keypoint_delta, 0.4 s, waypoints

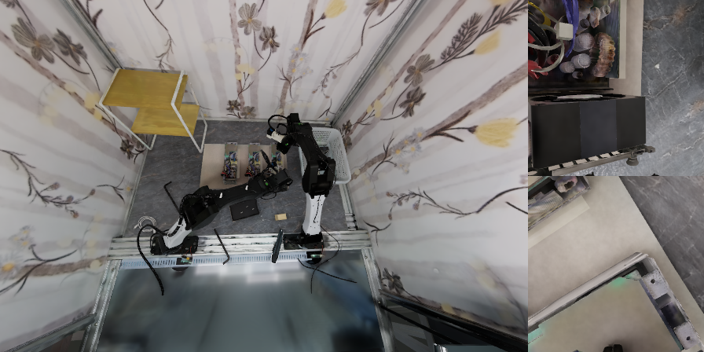R 149 782 501, -30 94 17, 50 0 87, 0. L 161 799 288, 47 82 34, 87 -50 2, 33. Camera 856, 8 92 39, 100 -8 0

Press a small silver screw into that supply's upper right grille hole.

R504523495507503481507505481 L499484482507499493500504494
